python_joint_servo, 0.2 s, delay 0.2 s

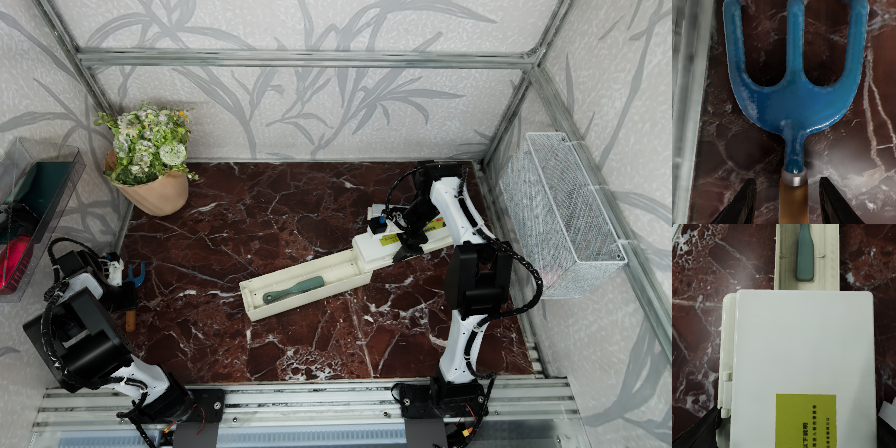R joints 4 114 103 -87 -31 -107, 341 -190 154, -17 49 -85, 95 32 0, 85. L joints 41 91 47 -31 7 25, 248 483 26, 27 7 -96, 24 -97 0, 43. Camera -136 -26 991, 54 -3 -84, -2 -100 3
right.servo_j([0.073, 1.994, 1.796, -1.512, -0.543, -1.861])
right.gripper.move(0.085)
left.servo_j([0.708, 1.583, 0.825, -0.538, 0.126, 0.440])
left.gripper.move(0.043)

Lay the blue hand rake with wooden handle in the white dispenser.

right.gripper.move(0.045)
left.servo_j([0.706, 1.588, 0.796, -0.520, 0.126, 0.434])
